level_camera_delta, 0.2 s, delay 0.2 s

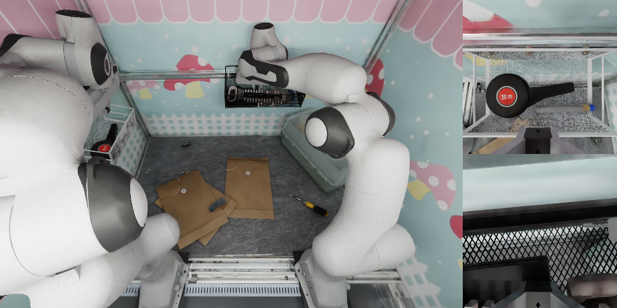R 119 519 830, 2 99 16, 99 0 -10, 0. L -433 410 530, -24 97 -1, 1 1 100, 0. Camera 887, -1 78 63, 100 1 0

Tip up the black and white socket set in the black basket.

R500497487499499499500 L500500500500500500500
